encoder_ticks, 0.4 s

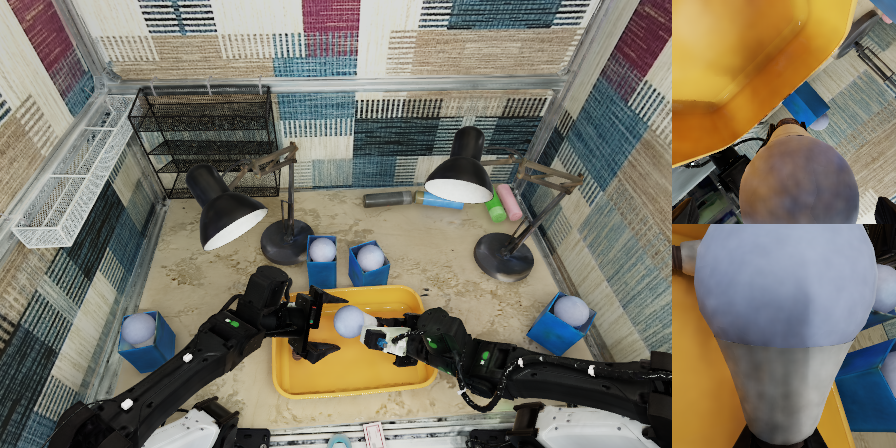R joints 60 65 26 10 10 -41, 204 -22 127, 58 65 -49, 76 -22 61, 24. L joints -30 56 33 -14 40 -107, 192 70 163, 20 -86 -48, 75 -17 63, 90. Camera -163 71 886, 65 0 -76, 1 -100 0
2731,2785,2347,2167,2159,1586,24,1705,2685,2418,1893,2498,826,90

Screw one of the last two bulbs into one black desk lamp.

2731,2785,2347,2167,2159,1586,14,1682,2746,2457,1898,2490,825,90
